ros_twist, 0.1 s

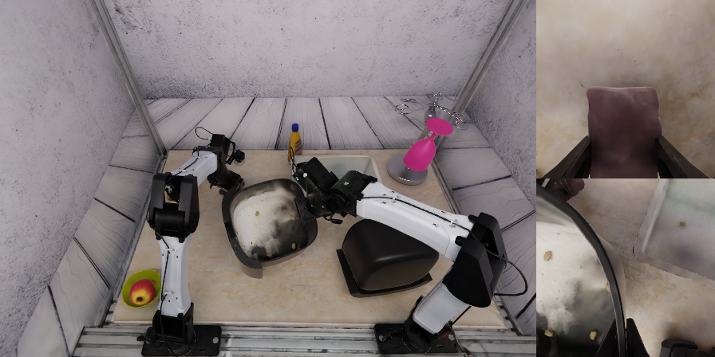R 297 -38 200, 47 21 -86, 35 -94 -4, 3. L 497 212 58, 29 -14 -95, -51 -86 -3, 52. Camera -176 53 880, 65 2 -76, 0 -100 -3

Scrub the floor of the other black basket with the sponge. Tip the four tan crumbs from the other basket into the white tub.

right_twist: {linear: {x: 0.068, y: -0.030, z: 0.091}, angular: {x: 0.02, y: -0.34, z: 0.06}}
right_gripper: {position: 0.000}
left_twist: {linear: {x: -0.017, y: 0.002, z: -0.047}, angular: {x: 0.00, y: 0.05, z: 0.00}}
left_gripper: {position: 0.012}
